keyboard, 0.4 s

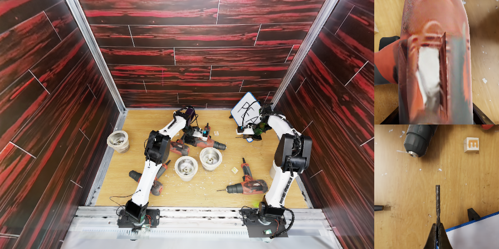R 346 797 547, -41 90 14, -3 -17 98, 4. L 53 863 566, 45 89 -6, -31 9 -95, 68. Camera 897, -1 78 63, 100 1 0

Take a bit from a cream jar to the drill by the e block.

R> x4 L> d18 r2 s19 k2 q7 l2 x41
